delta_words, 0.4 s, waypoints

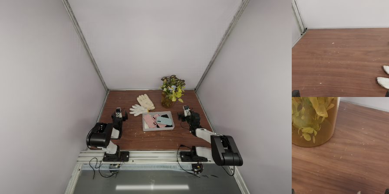R 347 792 483, -11 43 90, 98 -12 18, 94. L -257 788 488, -13 20 97, 99 9 11, 94. Camera 893, -1 76 65, 100 1 0

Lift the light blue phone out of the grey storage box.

R left 42 down 1 near 19 tipnear 15 ccw 18 tipright 9
